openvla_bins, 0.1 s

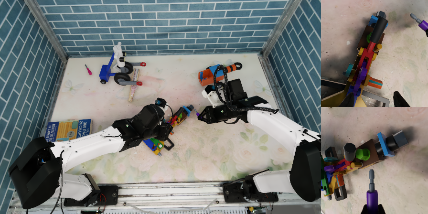R 169 43 819, -57 21 79, 80 -5 60, 11. L 19 80 799, 50 -1 87, 85 22 -48, 49. Camera 833, -1 -51 -86

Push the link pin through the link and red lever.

123 133 128 129 125 124 0 127 127 127 135 131 131 136
